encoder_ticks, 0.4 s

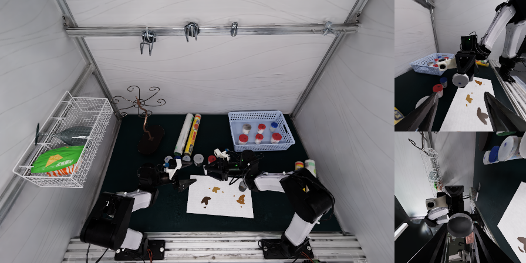R joints 28 104 42 55 -62 86, 282 19 163, -2 100 -5, -5 -5 -100, 43. L joints -13 86 22 64 65 1, 269 91 177, 22 -97 -1, -97 -22 1, 81. Camera -83 62 905, 62 0 -78, -1 -100 -1
2370,3229,2524,2675,1341,3029,43,1905,3024,2295,2772,2787,2057,81

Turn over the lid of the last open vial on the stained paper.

2375,3229,2526,2738,1330,3061,33,1905,3024,2295,2772,2787,2057,82
